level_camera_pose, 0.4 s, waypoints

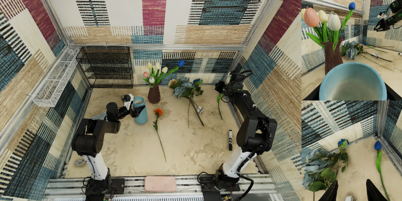R 457 669 652, 6 58 81, 91 29 -28, 45. L -70 695 536, 81 0 58, 58 -1 -81, 77. Camera 884, 0 78 62, 100 0 0
R614667413506558581591529472045 L482674384581500558558499419077

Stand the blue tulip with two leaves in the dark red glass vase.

R575647409486513598580560504045 L482674384581500558558499419035
